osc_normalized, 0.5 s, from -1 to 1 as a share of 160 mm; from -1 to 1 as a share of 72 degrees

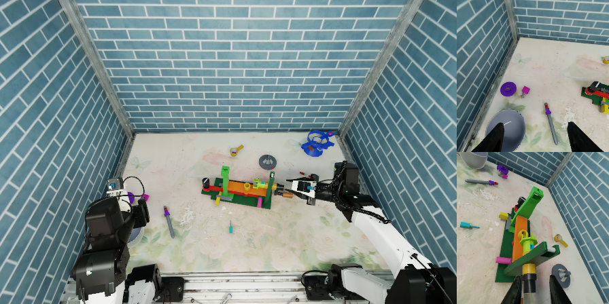R 285 -160 217, 43 82 -37, 83 -20 52, 29. L 186 341 293, 84 17 -52, 20 -98 0, 67. Camera -126 62 903, 64 -1 -77, -1 -100 1

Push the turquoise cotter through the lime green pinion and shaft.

[-0.244, 0.382, 0.005, 0.024, 0.455, -0.222, 0.41, 0.000, 0.000, 0.000, 0.000, 0.000, 0.000, -0.42]
